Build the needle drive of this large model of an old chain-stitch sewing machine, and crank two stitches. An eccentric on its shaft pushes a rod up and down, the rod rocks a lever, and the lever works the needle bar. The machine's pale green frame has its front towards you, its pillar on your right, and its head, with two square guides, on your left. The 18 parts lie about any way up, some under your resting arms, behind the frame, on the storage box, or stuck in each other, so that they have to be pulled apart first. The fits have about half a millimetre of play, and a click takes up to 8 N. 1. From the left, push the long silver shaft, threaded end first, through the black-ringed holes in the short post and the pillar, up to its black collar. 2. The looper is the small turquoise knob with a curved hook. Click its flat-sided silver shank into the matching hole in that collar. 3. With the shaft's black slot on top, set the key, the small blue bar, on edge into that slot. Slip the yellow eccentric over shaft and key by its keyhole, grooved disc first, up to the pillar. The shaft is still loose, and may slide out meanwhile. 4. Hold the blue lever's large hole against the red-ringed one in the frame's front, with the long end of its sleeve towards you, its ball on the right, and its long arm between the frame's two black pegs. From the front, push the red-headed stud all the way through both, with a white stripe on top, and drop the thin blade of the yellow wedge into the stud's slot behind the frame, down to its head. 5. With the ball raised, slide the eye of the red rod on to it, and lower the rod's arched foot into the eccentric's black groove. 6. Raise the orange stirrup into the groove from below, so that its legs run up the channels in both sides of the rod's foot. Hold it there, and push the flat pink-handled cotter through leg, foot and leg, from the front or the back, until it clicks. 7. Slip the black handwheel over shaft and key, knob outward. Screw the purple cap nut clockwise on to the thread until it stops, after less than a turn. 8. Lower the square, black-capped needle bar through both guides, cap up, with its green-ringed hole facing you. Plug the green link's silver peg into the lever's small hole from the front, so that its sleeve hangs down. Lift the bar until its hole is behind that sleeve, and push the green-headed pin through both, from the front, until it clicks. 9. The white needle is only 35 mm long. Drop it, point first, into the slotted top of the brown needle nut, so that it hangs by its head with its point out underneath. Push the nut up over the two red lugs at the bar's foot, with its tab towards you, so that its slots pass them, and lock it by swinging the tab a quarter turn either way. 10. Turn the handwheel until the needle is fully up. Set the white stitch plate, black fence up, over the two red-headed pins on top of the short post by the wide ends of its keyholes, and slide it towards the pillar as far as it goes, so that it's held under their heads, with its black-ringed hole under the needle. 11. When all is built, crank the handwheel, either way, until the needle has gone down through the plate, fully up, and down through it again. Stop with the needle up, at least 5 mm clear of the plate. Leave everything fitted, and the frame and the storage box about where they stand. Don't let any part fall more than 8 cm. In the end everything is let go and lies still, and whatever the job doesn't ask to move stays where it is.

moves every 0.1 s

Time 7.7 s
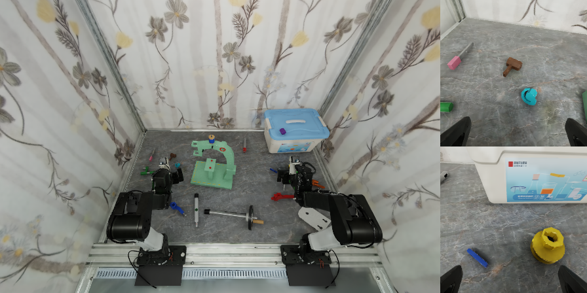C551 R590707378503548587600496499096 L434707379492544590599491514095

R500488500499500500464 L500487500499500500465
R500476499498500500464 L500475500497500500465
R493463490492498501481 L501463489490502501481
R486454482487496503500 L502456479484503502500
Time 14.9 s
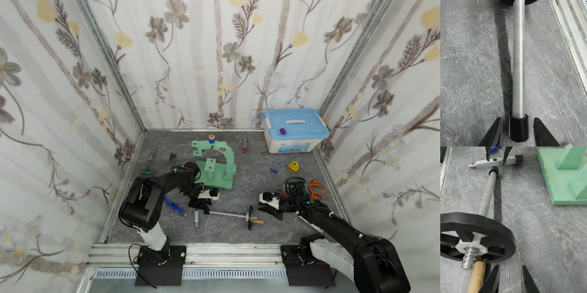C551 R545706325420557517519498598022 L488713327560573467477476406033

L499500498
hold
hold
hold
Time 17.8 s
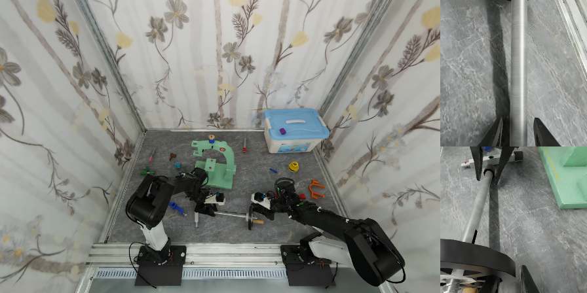C551 R537712327420557518521499598022 L494720323559572465477473407033

R501500499499500500478 L499500500500500500474
R501500500499500500478 L499500500500500500474
R500500500499499500487 L499500500500500500488
R500500499499499500487 L499500500500500500492
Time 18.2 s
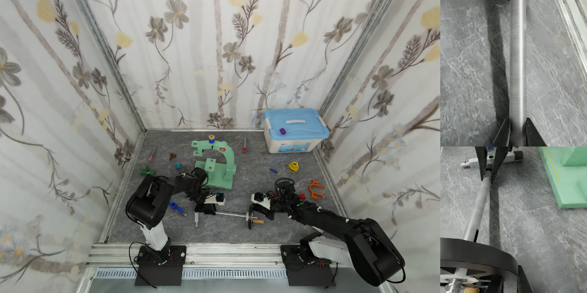C551 R537712327420557517521499598014 L494720323559572464477473407016

R500500499499499500487 L500500500500500500492
L500500500500500500492
hold
hold
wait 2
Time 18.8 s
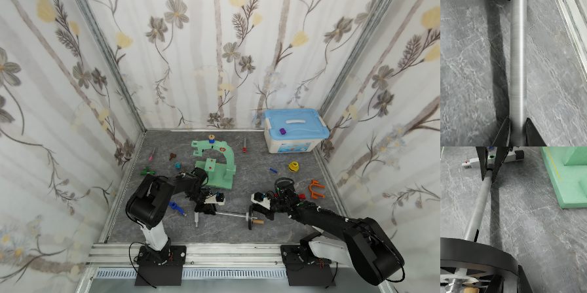C551 R537712327420558517520500598014 L494720323559572464477473407016

hold
hold
hold
R507498498
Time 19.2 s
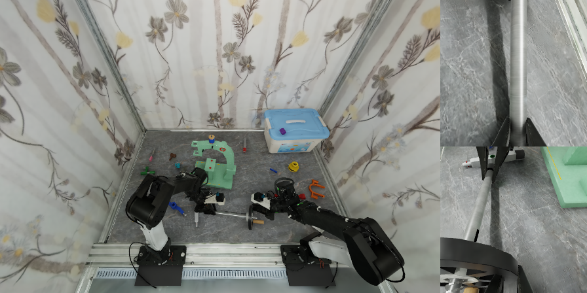C551 R537712327420558516520500598014 L494720323559572464477473407016

R513497497
R517496496
R517494496
R517494496
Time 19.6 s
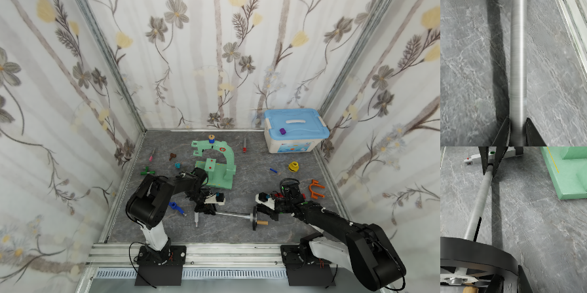C551 R543712326420558516521502598014 L494720323559572464477473407016

R516493496
R510494497503499500490
R509493497503498501490
R508493498503498501490
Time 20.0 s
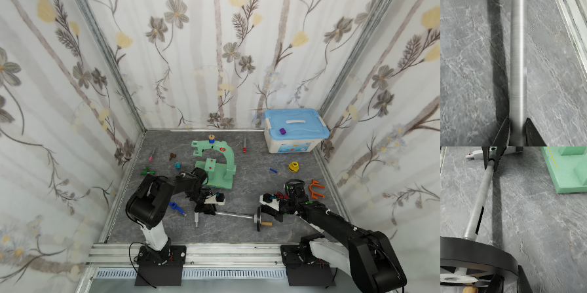C551 R547711325421559516521502598014 L494720323559573464477473407016

R509493498
R505494499503499501490
R505493499503499501490
R505492500503499502490
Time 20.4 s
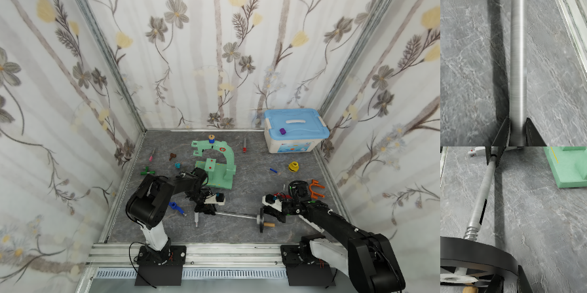C551 R550711323421560515521502598014 L494720323559573464477473407016

R507491501503499502490
R506490502504499502490
R503490502504499503490
R500491502503499503490
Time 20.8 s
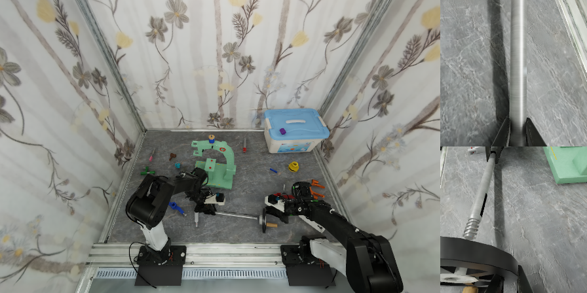C551 R552711323422560515521502598014 L494720323559573464477473407016

R498491502503499503490
R497491503503499503490
R498491504504499503490
R498491505504500503490
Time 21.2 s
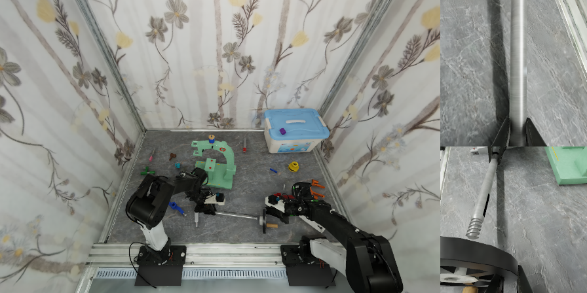C551 R552711323421559515520502598014 L494720323559573464477473407016

R498492505503500502490
R498494503
R499497503
hold
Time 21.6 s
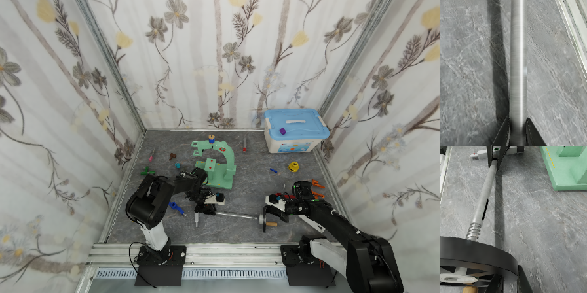C551 R552709323420558516520500598014 L494720323559573464477473407016

hold
hold
L500488500
L500476500
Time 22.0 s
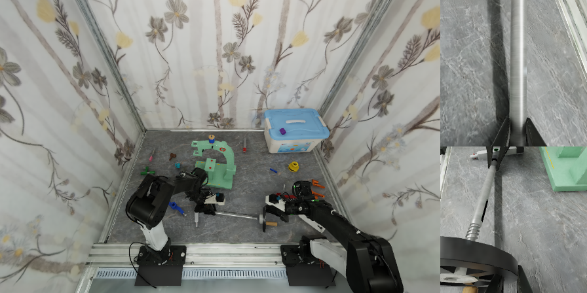C551 R552709324420558516520499598014 L494720323559573464477472407016

L497462506505497495490
L496451513512495490490
L497459512511495490490
L494463516511494489490
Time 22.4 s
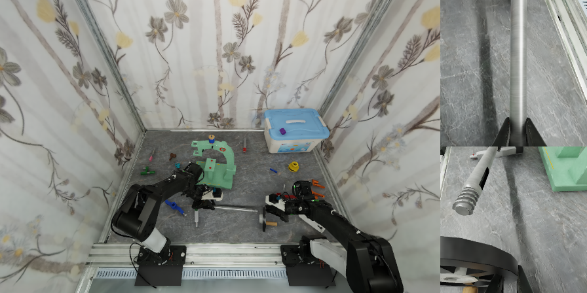C551 R552709324420558516520500598014 L493709326566571474479484403016

L491467518510493489490
L491473517509494490490
L490468519513494489490
L490466522515494488490
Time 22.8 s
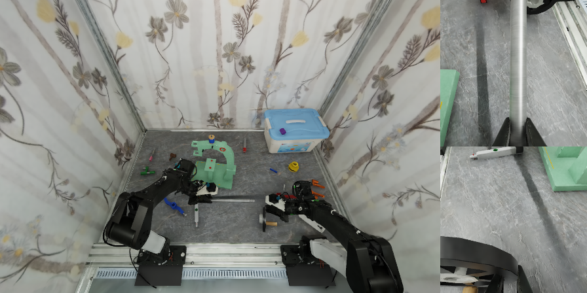C551 R552709324420558516520500598014 L490701332573567486486495401016

L492471519513495490490
L488471523515494489490
L484472526517494488490
L485475524516494490490
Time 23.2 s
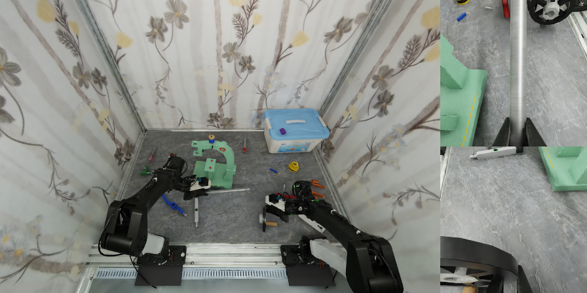C551 R552709324420558516520500598014 L484695339580561500495508400016

L482477524518494490490
L479479525520494491490
L481482521517495492490
L477483524520495492490
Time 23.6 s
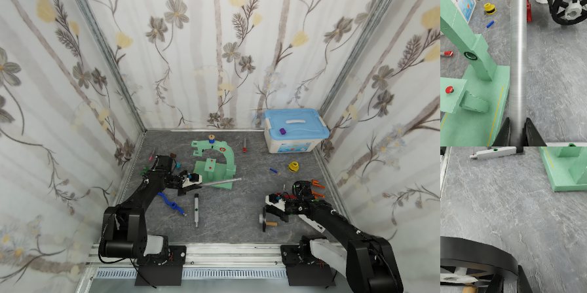C551 R552709324420558516520500598014 L478691346583554515504522402016

L474484525522495492490
L477486521519495493490
L475487523521495495490
L473487524523495496490
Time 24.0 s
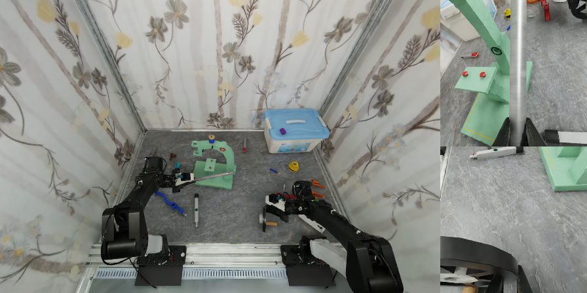C551 R552709324420558516520500598014 L469690352584545529512536408016

L477489521520495496490
L473492523521494498490
L471493524522494498490
L474494521519495499490
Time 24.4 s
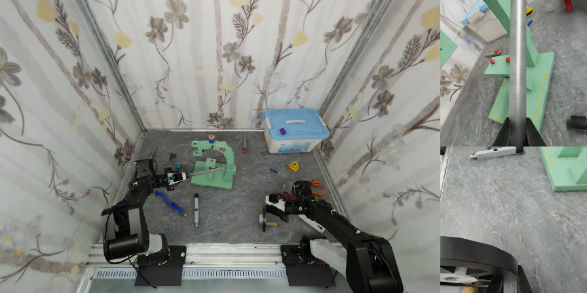C551 R552709324420558516520500598014 L460690358582537543520551416016

L470495523521495501490
L469494525523495503490
L473495521520495503490
L470496522521495505490
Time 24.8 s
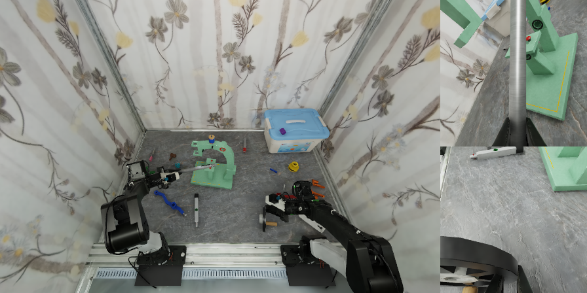C551 R552709324420558516520500598014 L452691364579531553524564427016

L468495524523496508490
L472495521519496507490
L471496522519496509490
L469494524521496511490
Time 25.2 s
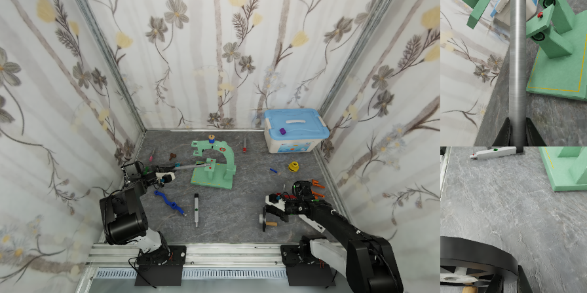C551 R552709324420558516520500598014 L443692369575526561523575438016

L465496526521496513490
L464496528521496515490
L468492527521498515490
L471493525519498514490
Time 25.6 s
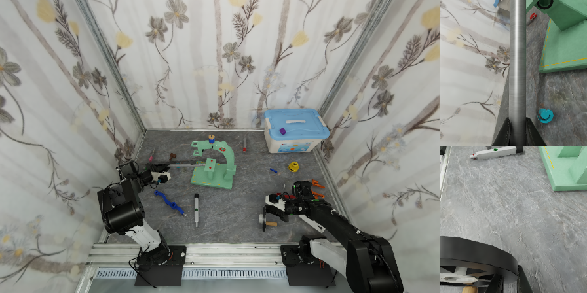C551 R552709324420558516520500598014 L434695375570525567517586451016

L475496523517498513490
L477499522515498513490
L482502523515498513490
L484505524514498514490
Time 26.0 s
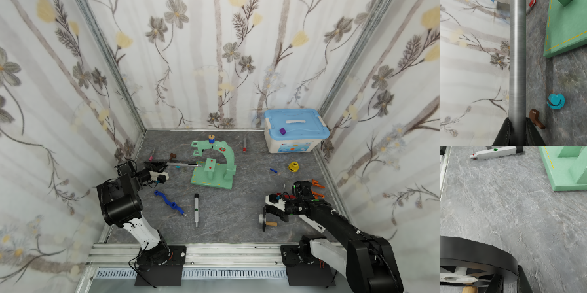C551 R552709324420558516520500598014 L430698380569523569509592461016

L491506521514497514490
L497505520514497515490
L503500516511496512490
L510499511508496508490
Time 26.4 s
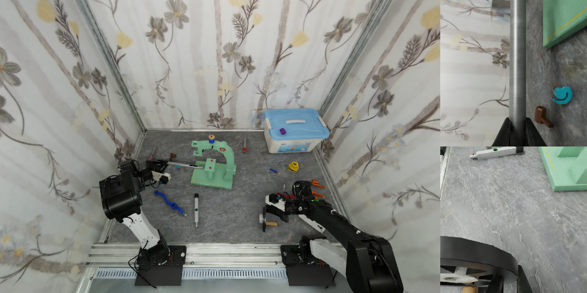C551 R552709324420558516520500598014 L431701383567522571499595470016

L506499508504495505490
L498497508503495504490
R502491499500500499490 L492494509502494503490
R504482499500500497490 L492495508502494503490
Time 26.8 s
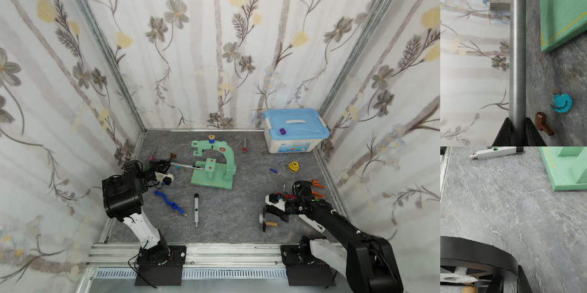C551 R552708324420558516520500598014 L434701383567523571497596472016

R504480499499499490490 L492495508502495503490
R502483498498499483490 L492494508502495502490
R499497495495499478490 L494495506501496502490
R497508494493500475490 L496495505501497501490
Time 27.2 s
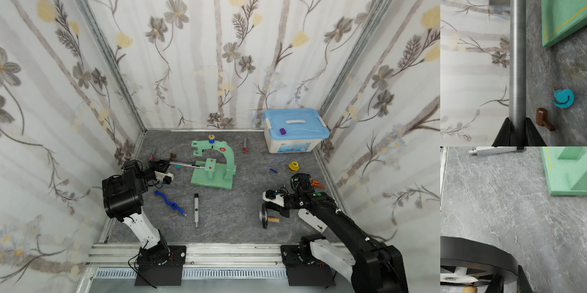C551 R550701325429569514516496599014 L432701384564523573497596472016

R499515497492503473490 L497495503
R500516502493505472490 L498495502
R500515505495505472490 L499495501
R500513506497505472490 L500495501
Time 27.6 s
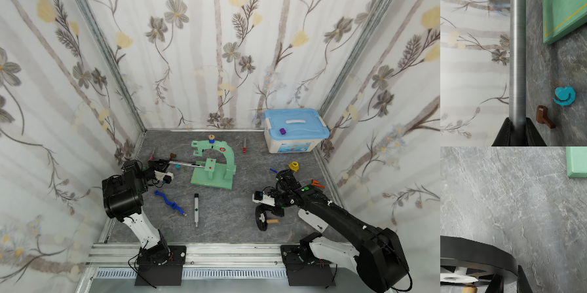C551 R547705324449585508513499599014 L432701385563524574497596472016

R500512506497505472490 L500496501
R501511506498505472490 L500497501
R501509506498505472490
R502509505498504472490
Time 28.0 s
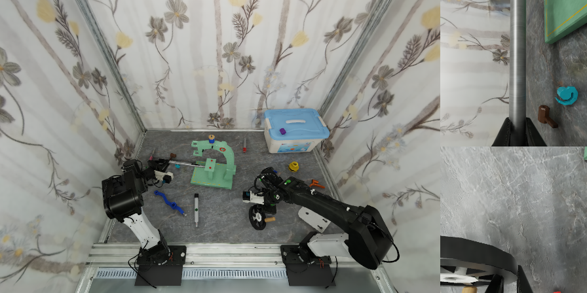C551 R543708326472596505513499599013 L432700385563523574497596472016

R502507505498504472490
R503507504498503471490
R503505503498503471490
R504505501498502471490
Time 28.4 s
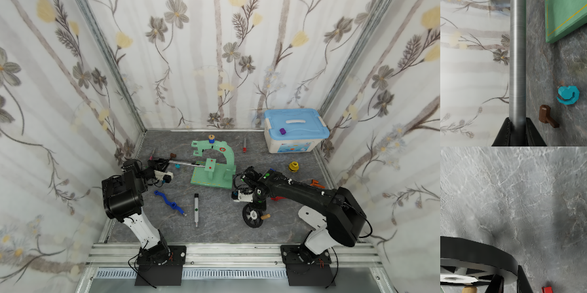C551 R539710329497600503513498599013 L431700385563523574497596473016

R506504500498502470490
R507503499497501470490
R510504498497501470490
R513505496497500470490
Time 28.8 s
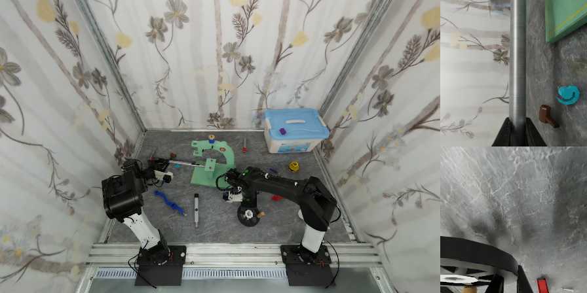C551 R534712330520598500513498599013 L431700385563523574497596473016

R517503494497500476490
R519502493498500482490
R519501494498500487490
R516503495499499489490
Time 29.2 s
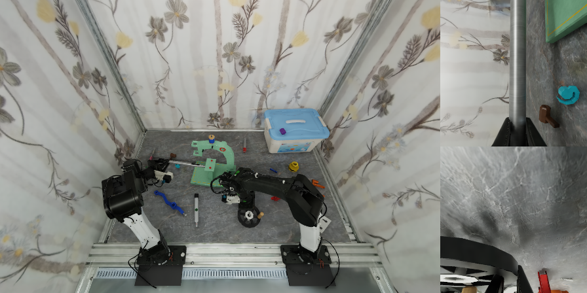C551 R536714330531595498514497599013 L431700385563523574497596473016

R514506496498499489490
R513507496499498490490
R512504496499498491490
R511500496499498493490
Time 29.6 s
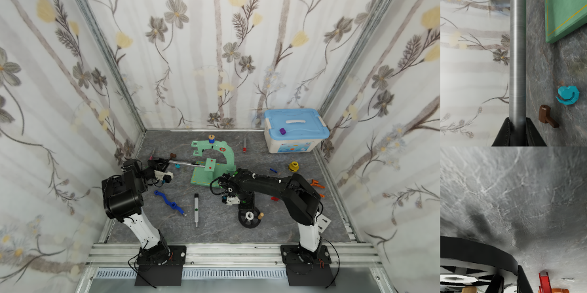C551 R536716330534594498514498599013 L431700385563523574497596473016

R511499496499498493490
R511499496499498493490
R511499496499498493490
R511499496499498493490
R510500496499498494490
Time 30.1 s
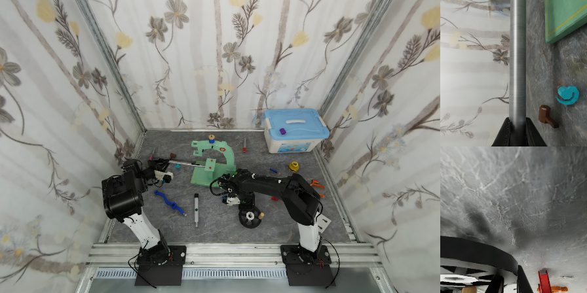C551 R537716330536593498513497599013 L432700385563523574497596473016

R508500496499499495490
R506500497499500497490
R505500498
R503501498
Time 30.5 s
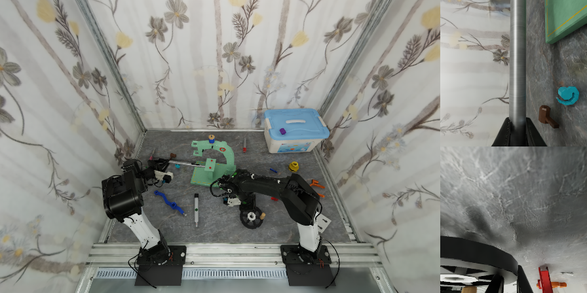C551 R538716329539592498512497599013 L432700385563523574497596473016

R502501499
R502501499
hold
hold
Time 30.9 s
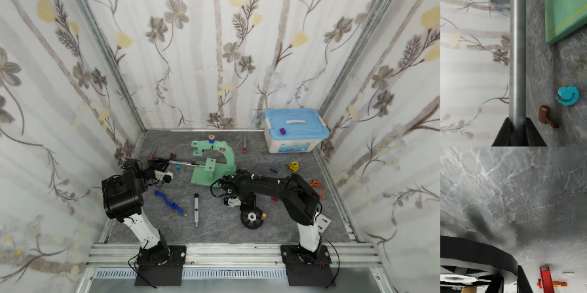C551 R539716329540592498512497599013 L432700385563523574497596473016

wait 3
R499503500
R499506500
R499507500
R497509502
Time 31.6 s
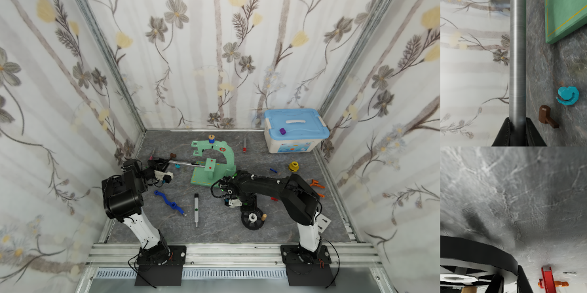C551 R540717328541591497512498599013 L432700385563523574497596473016

R496511503500500502490
R496511503
R496508502
R495505502
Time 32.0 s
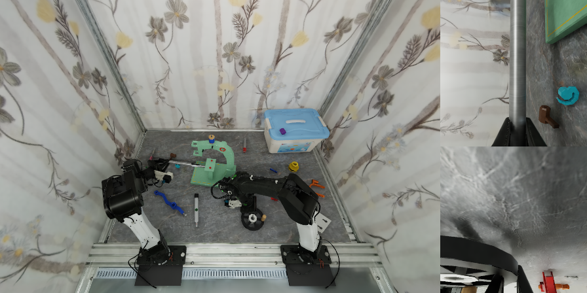C551 R540719328541591497512498599013 L432700385563523574497596473016

R495504502
R495503502
R495503502
R496503501
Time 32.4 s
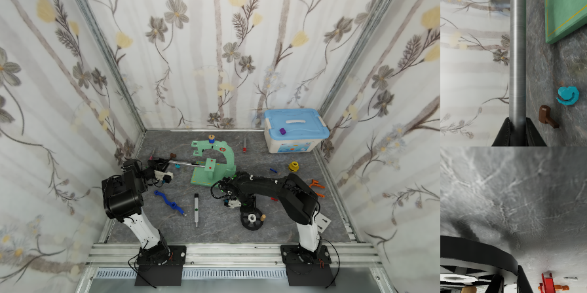C551 R539719328540591497512498599013 L432700385563523574497596473016

R497502501
R498501500
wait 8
R499500501500500500514
R499500501500500500506
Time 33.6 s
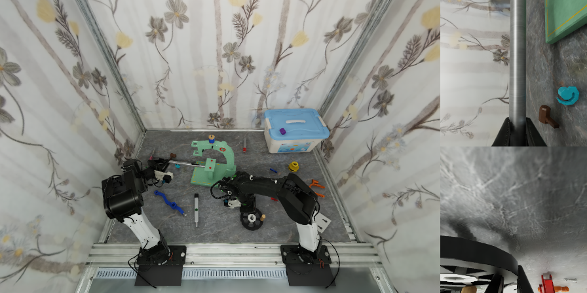C551 R539720329540592497512498599018 L432700385563523574497596473016

hold
hold
hold
hold
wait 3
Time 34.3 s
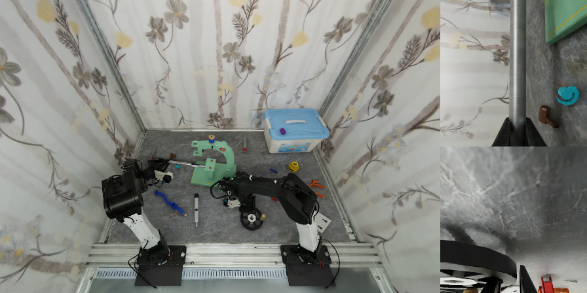C551 R538720329539592497512498599019 L432700385563523574497596473016

R501498500
R501499499
R501499499
hold
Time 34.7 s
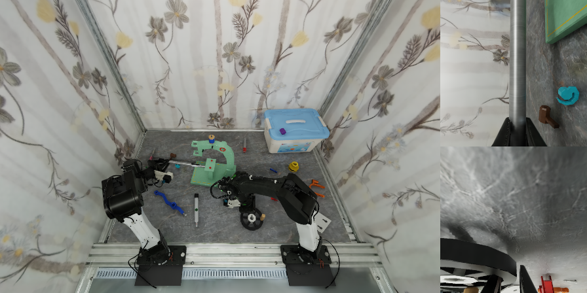C551 R539720329540592497512498599019 L432700385563523574497596473016

hold
hold
hold
R497493500
R494487501
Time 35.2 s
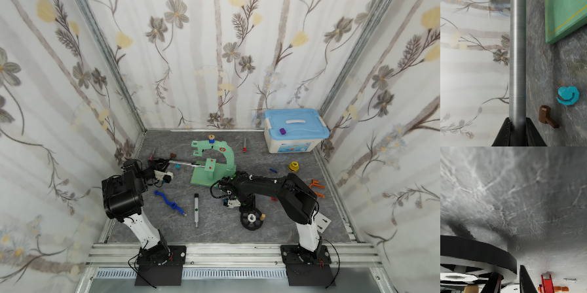C551 R538719329540592497512498599019 L432700385563523574497596473016

R491481502504497503500
R492479501507495504500
R493480500511491507500
R492477503516487510500
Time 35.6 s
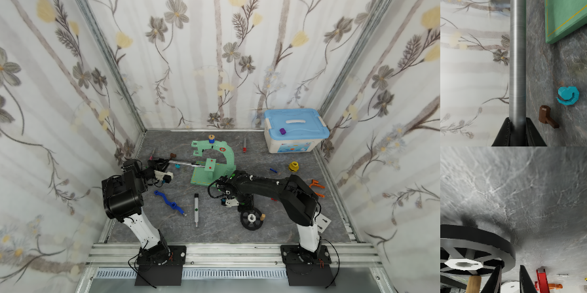C551 R536715329537593503507494600019 L432700385563523574497596473016

R491480509519485512500
R488486515521484513500
R485491520522484514500
R483493522523484515500
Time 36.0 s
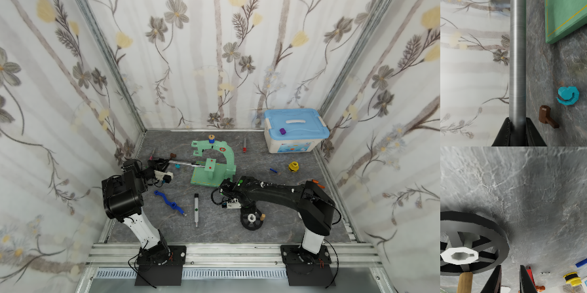C551 R535712330526594521494480598019 L432700385563523574497596473016

R481490523524484516500
R478487524524484517500
R477485524525484517500
R476484523525483517500
